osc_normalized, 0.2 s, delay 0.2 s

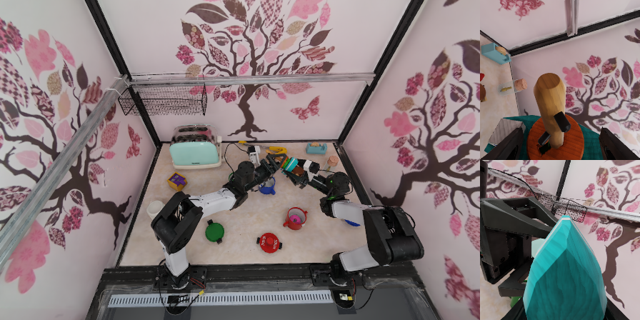R 345 -138 263, 54 83 17, 77 -56 30, 58. L 360 -96 278, 56 -82 6, -27 -12 96, 73. Camera -139 68 879, 65 0 -76, -2 -100 -1

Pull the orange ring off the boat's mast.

[0.000, 0.000, 0.000, 0.000, 0.000, 0.000, 0.64, -0.005, -0.004, -0.001, 0.000, 0.000, 0.000, -0.55]
